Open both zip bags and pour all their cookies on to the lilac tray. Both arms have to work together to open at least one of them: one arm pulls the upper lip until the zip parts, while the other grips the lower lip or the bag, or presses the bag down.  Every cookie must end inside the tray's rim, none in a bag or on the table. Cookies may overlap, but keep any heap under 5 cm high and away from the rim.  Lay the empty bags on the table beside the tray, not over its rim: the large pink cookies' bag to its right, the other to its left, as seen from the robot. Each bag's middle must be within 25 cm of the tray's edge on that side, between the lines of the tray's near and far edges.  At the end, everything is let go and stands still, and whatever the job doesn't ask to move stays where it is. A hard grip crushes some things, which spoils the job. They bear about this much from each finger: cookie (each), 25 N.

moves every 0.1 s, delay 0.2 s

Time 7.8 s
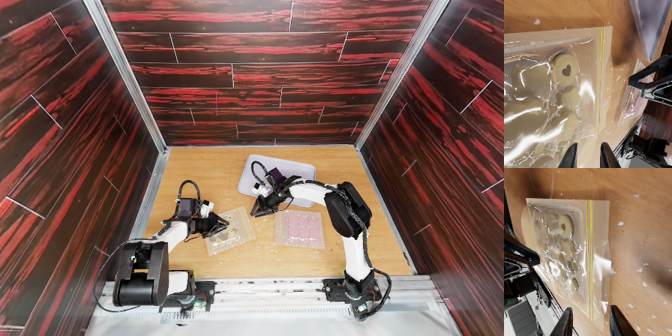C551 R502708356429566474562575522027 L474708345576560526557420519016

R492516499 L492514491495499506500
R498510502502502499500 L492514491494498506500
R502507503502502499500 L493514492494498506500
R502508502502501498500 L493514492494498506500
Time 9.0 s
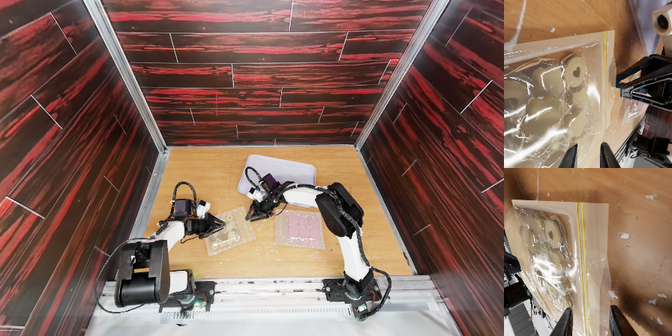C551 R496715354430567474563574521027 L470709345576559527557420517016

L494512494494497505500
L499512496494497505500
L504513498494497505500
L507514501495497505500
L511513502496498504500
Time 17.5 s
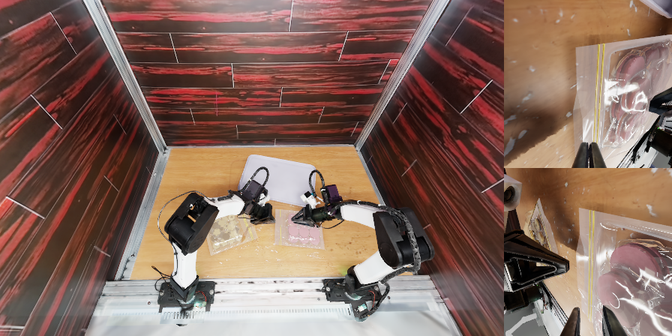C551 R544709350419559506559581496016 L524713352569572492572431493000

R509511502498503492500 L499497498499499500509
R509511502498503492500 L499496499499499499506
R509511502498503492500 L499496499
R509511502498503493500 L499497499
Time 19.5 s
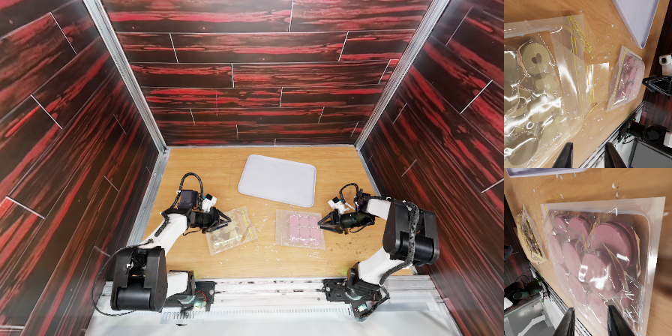C551 R574709344420559509557580484024 L472700344578560521558420514022

R506491499509495509500 L457518470502502490500
R500488502507497506500 L463518474504503491500
R498486504505499504500 L473512482506505493500
R498486505503500504500 L479510486506504495500
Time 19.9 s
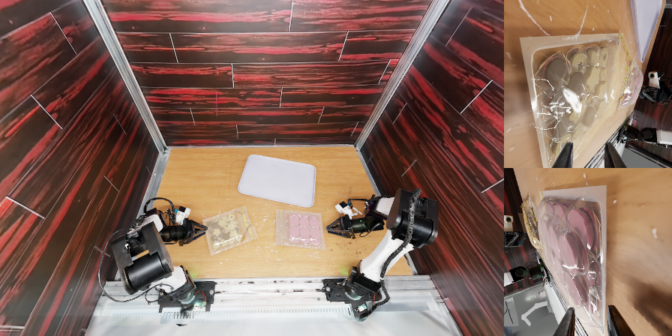C551 R581712341414550506550586491024 L451707338579553530548415522022

R498487506502501503500 L491504488504506497500
R498487506502502503500 L498501490501505498500
R498489505501502503500 L503499492499505498500
R498491504501502503500 L503499493498503497500
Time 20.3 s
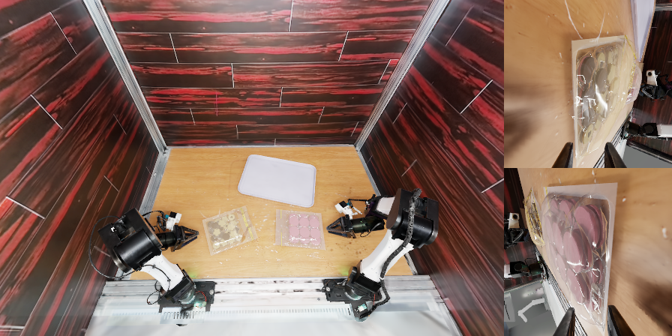C551 R581712341413549506549587494024 L443710336581548533545412516022

R498493504502502502500 L503499494497502497500
R499495503 L503499494496502497500
R499497502 L502499495496501497500
L501500496497501498500
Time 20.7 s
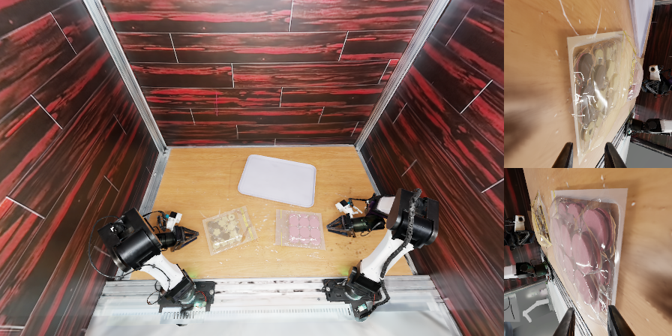C551 R580710342412547507547588494024 L443710335582548532546412513022

L501500497
hold
hold
hold
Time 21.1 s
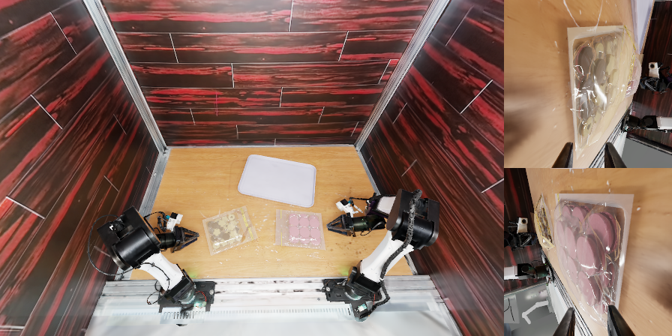C551 R580709342412547508546588495024 L444710334583547530545412515022

hold
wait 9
R496495500500499499500 L507495502500501500500
R490488500500499498500 L514491504500502501500
R474478501500500494492 L533478508500505504500
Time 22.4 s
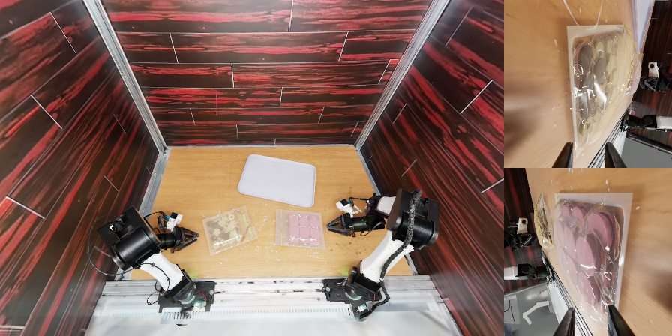C551 R580709342412547508546588494024 L444710334583547529545412516022

R460472502499500492492 L550466511500508506500
R447481505498502490495 L566465515500509506500
R443495510496505489500 L572470519498508505500
R448512512495508490500 L578486521495507505500
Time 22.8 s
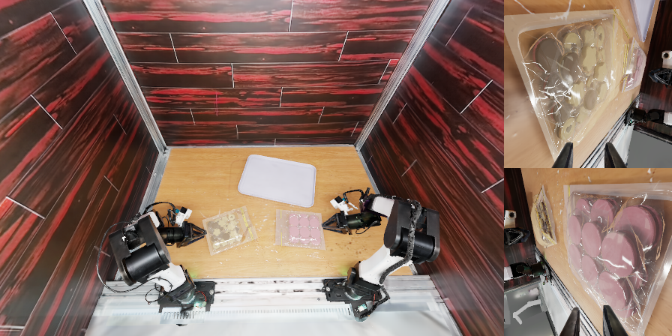C551 R571702341416554506554584499017 L455704335582554520553416508022

R456521518495510490500 L579496526494506507500
R478525522498511492500 L580502532496505509500
R494525523501510494500 L580501540500505511500
R506524521503508496500 L580503543503504509500
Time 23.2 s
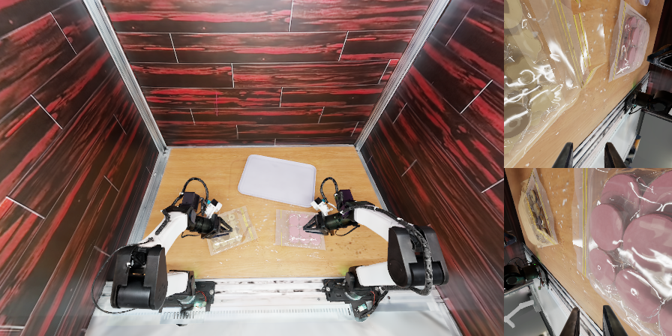C551 R553704338421562500562579496016 L481700335579561499561421502022

R510524516503505497500 L579506541505504508500
R509517513504503498500 L568513532506501505500
R508515511504502496500 L558518525506500503500
R507514509503501495500 L546522517506498501500
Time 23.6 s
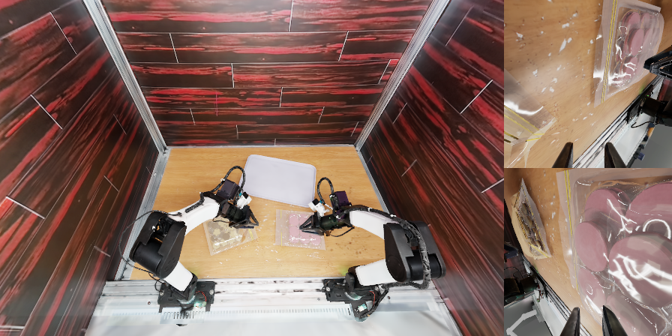C551 R552709341421562504561579491016 L506703343571569488569428496022

R508514508503501494500 L540523515506497499500
R508514507502501494500 L535519513507497497500
R508514507502501493500 L532514513508498496500
R508514507502501493500 L524505513508498496500
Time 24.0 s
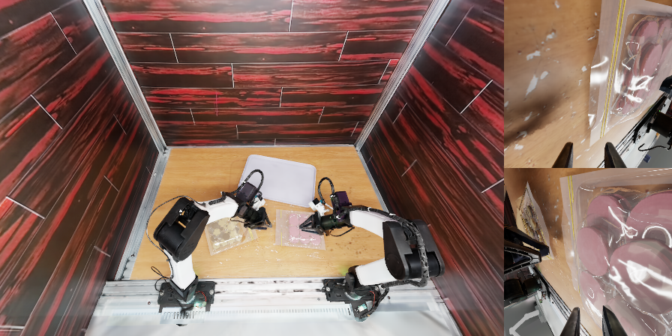C551 R552709341420560505560580491016 L518713345567573486573432496022

R508514507502501493500 L518499512507498496500
R508514507502502493500 L513494511507499496500
R508514506502502493500 L512494510506499496500
R508514506502502493500 L511494508506500496500
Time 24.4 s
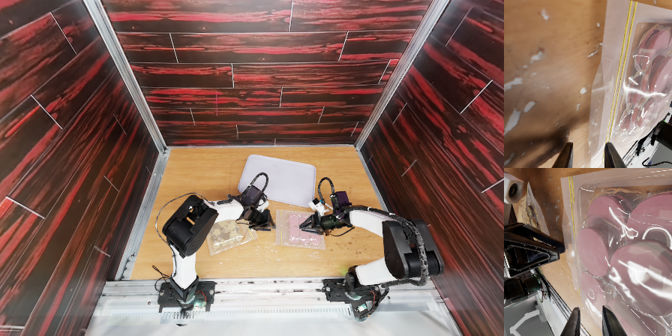C551 R552709342420559505559580491016 L522717346567573488573432496022

R508514505502502493500 L511494508505500496500
R508514505501502493500 L510495506505500497500
R508514505501502493500 L507496505503500498500
R508514505501502492500 L504498503
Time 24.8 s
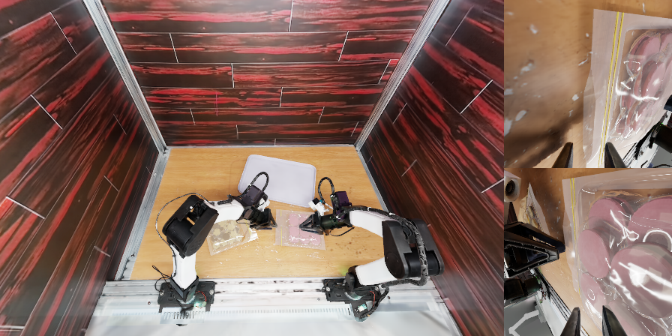C551 R552709342420559505559581492016 L524716347568572490572431495022

R508514505501502492500 L502499502
R509514505501502492500
R509514505501502492500
R508514505501502492500
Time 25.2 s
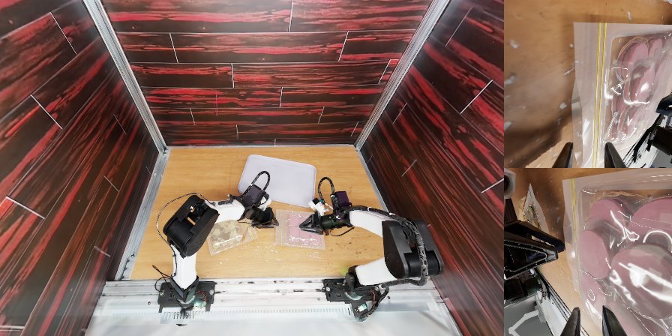C551 R552709342420559505559581492016 L526715348570571492571430493022

R508514505501502492500
R508514505501502492500
R509514505501502492500 L501503499
R509514505501502492500 L502506499
R504514505501502492500 L502505499
R500515505501502492500 L502503499
R494515506501502492500
R490516506500502492500
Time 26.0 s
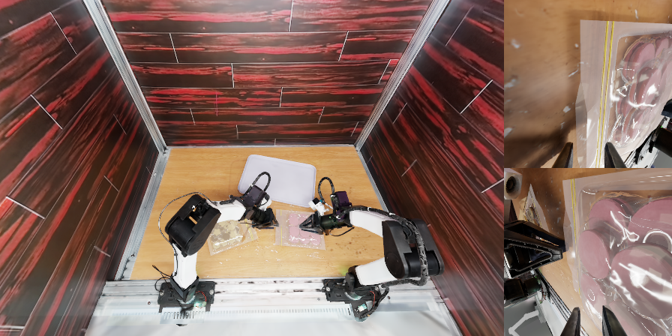C551 R551709342420559506559581492016 L526717348569572492572430494022

R489516504499502492500
R490517504498503493500
R496518502497504493500
R501517501497504493500
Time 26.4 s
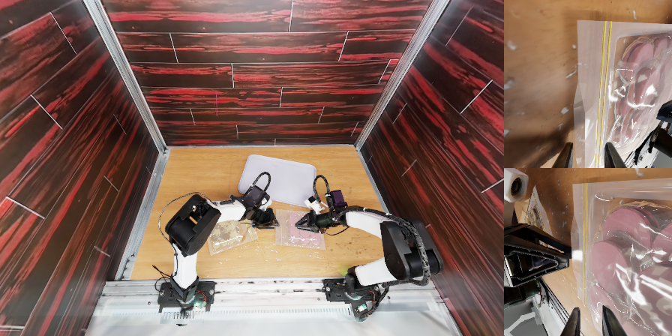C551 R547709344420559506559580496016 L526716348569572492571430493022

R505517500497504493500
R506517500498503492500
R506517499498503492500
R506517499498503492500
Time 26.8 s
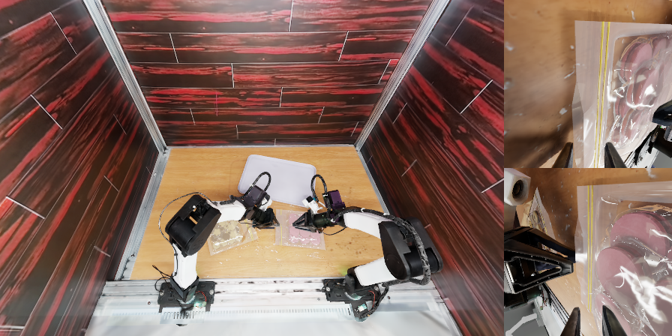C551 R545709344419559507559581495016 L526716348570571492571430493022

R506517499498503492500
R506517499498502492500
R506517499498502492500 L503501499
R506517499498502492500 L507501499
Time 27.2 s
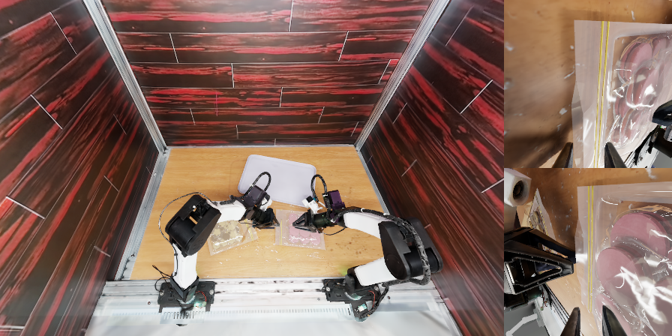C551 R545709345419559507558581495016 L526716348570571492571430493022

R506517499498502492500 L512501498
R506517499497502492500 L516500500
R506517499497502492500 L514497503
R507517498497502492500 L512497503
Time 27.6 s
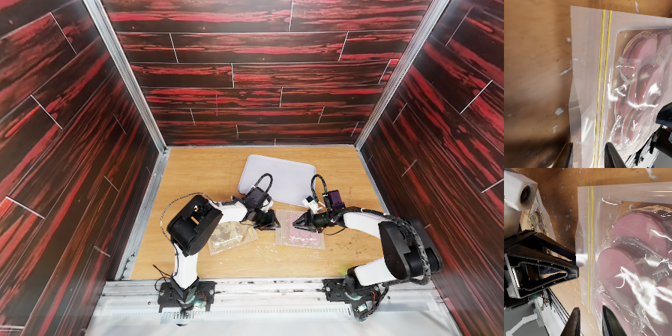C551 R545709345419559507558581495016 L528717347569572491572431494022

R510516498497502492500 L511499502502501498487
R514516498497502492500 L511501502502501497487
R516515497498502492500 L512501502502502497482
R517515496498501492500 L512501501502502496489
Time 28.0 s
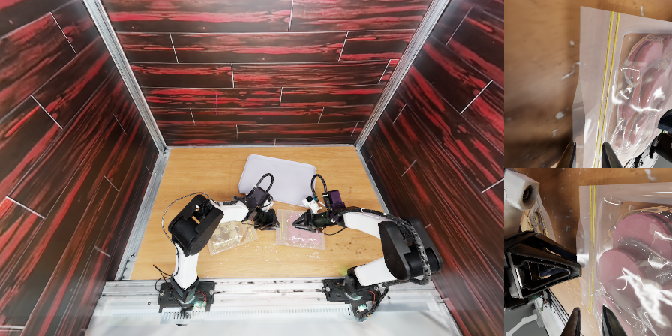C551 R545709345419559508558581495016 L528718347567573492573432496014

R515515496497501492500 L508500500501502497493
R512515495497501492500 L505499500499501499493
R509515494496501492500 L502492499499500500494
R509515494496501492500 L501485499
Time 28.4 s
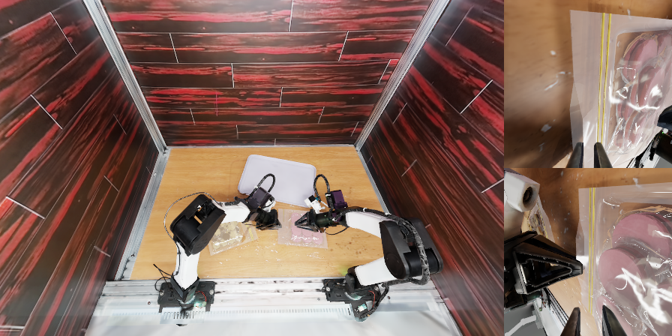C551 R547709345419558509558581496015 L531718348569572493571430492006

R509515494496501492500 L502480499
R509515494496501492500 L503475499
R509515494496501492500 L503476499
R508515495496501492500 L503477499
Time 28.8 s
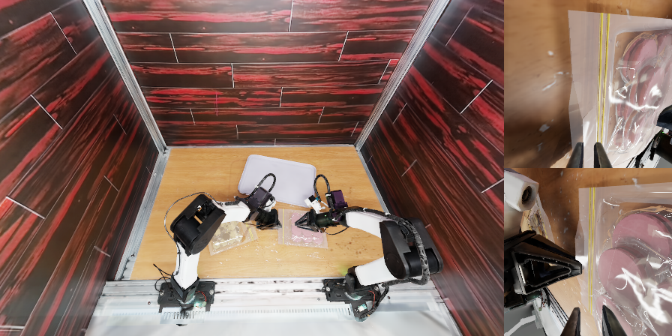C551 R547709345419558509558581496015 L531718348568573493572431492006

R508515495496501492500 L503478499499500497494
R508515495496501492500 L503480500499500497494
R508515495497501492500 L504483500499500496494
R507515496497501492500 L504487501500500496495
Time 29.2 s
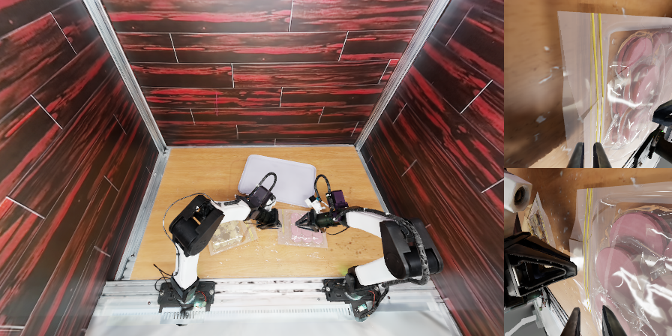C551 R548709345419558509558581495015 L530715347567574492573432493005

R507515496497501492500 L504490501500501496496
R507515496497501492500 L504492501500501497496
R507515496497501492500 L505493501501501497496
R507515496497501492500 L504494501501501497496
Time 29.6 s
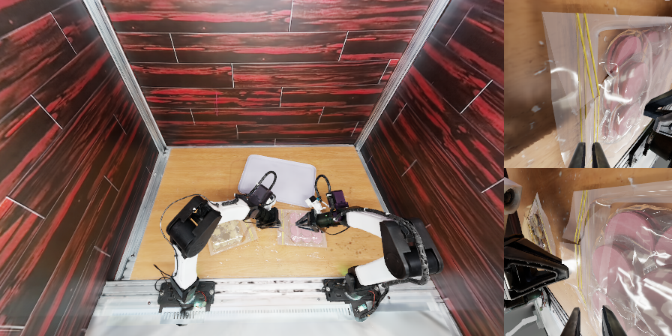C551 R548709345419558509558581495015 L530713347567574492573432494004

R507515496497501492500 L504495501501501497496
R507514496497501492500 L504495501501501497496
R507515496497501492500 L504495502501501497497
R506515496497501492500 L504496502
R506515496497500492500 L504496501
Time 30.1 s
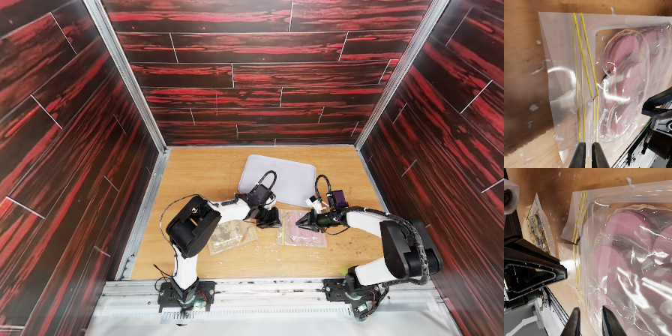C551 R548709345419558509558581494015 L530713347568573492573432494003

R506515496498500492500 L504497502
R506515496498500492500 L503497502
R506515496498500492500 L503497502501500498514
R506514496498500492500 L503497502501500498512
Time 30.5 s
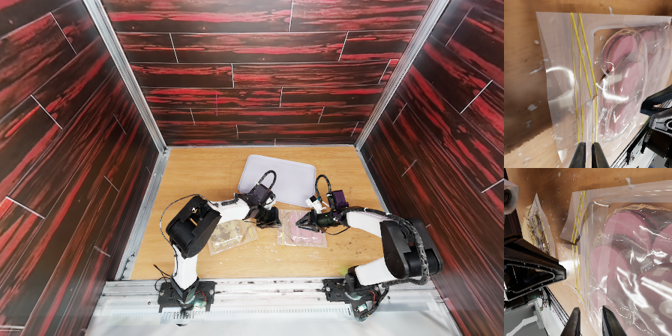C551 R548709345419558509558581494015 L530713347568573491573431494003

R506515496497500492500 L503498501501500499509
R506515496497501492500 L500501502
R506514496498500492500 L500501502
R506515496498500492500 L499501502
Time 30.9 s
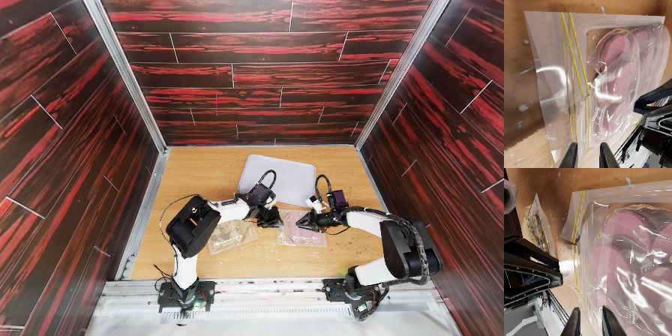C551 R548709345419558509558581494015 L531712347570571491571430495015

R506512496497500492500 L494497502
R507509496497501492500 L488493503
R510493497497501492500 L473483502502499500500
R512478499498501492500 L459476500502498500500
R530474498499500497509 L438473494500494500507
R546472499502499504509 L421485483495491503507
R562485495502499509505 L411503474491489504506
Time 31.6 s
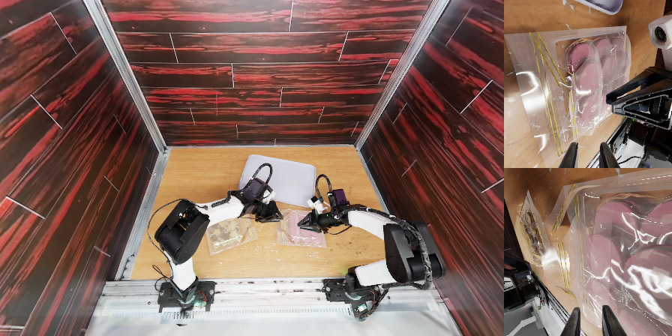C551 R551707344423563507563577491017 L528698350577564497564424489016

R563495486501495514500 L410513472489488504500
R556505482502492516500 L409526470488487503500
R549507483505490517500 L410534469488487501500
R533505487508490514500 L412540466487488499500
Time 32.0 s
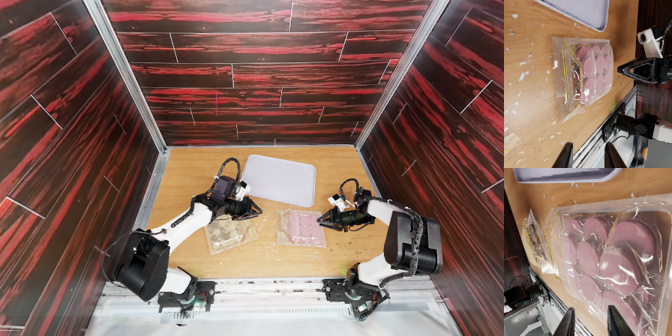C551 R570705346422561513560579486024 L507687348581558508558419492022

R522505491509491510500 L416540463487490497500
R509499492507492505500 L425540461487493496500
R502496495504494503500 L435539458487495494500
R500494497502496502500 L449542455487499493500
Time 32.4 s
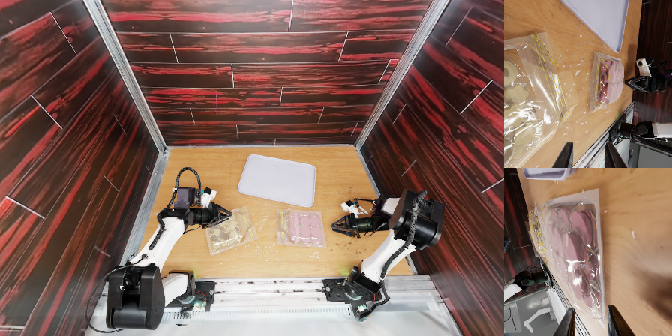C551 R586711342414549511548587490024 L474690347580553528555416503023

R500494499 L459542455487501491500
R500494499 L470539457490503491500
R500495499498500502500 L475535461491503491500
R500496499498500502500 L485527466493504492500
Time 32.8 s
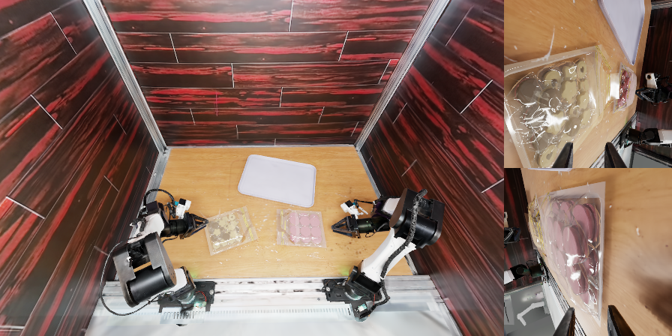C551 R586711341413549509548587496024 L452701343578552535551415511023

R500498499 L491522469492504493500
L503514471491505493500
L510508472488505492500
L515504473486505491500
